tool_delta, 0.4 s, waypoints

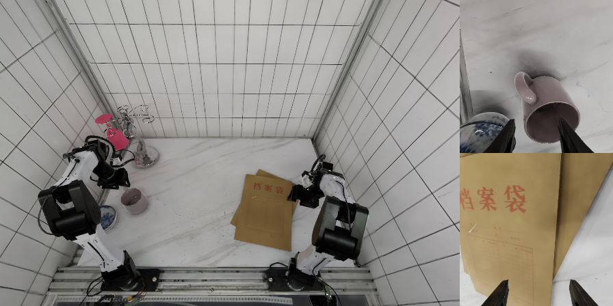R 291 818 414, -31 93 18, 92 34 -18, 60. L -469 777 463, 10 99 9, 98 -12 14, 47. Camera 899, 0 77 64, 100 0 0

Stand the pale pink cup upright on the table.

R500500500500500500501 L464565523500500500499
